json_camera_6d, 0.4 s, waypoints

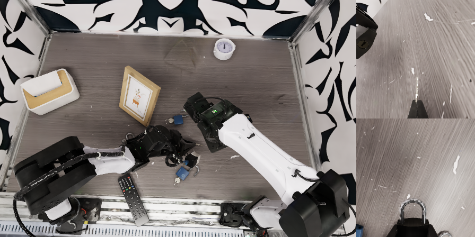R 126 65 694, 21 23 95, 37 88 -30, 31. L 52 94 753, 84 -2 54, -18 93 32, 2. Camera 777, 1 -34 -94
{"right": {"position": [0.126, 0.065, 0.694], "rotation": [0.907, -0.410, -0.100, 0.366, 0.882, -0.296], "gripper": 0.031}, "left": {"position": [0.052, 0.094, 0.753], "rotation": [0.513, 0.372, -0.774, -0.183, 0.928, 0.324], "gripper": 0.002}}

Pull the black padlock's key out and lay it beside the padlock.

{"right": {"position": [0.128, 0.067, 0.693], "rotation": [0.905, -0.414, -0.099, 0.367, 0.877, -0.311], "gripper": 0.000}, "left": {"position": [0.044, 0.109, 0.766], "rotation": [0.525, 0.351, -0.775, -0.215, 0.936, 0.278], "gripper": 0.000}}
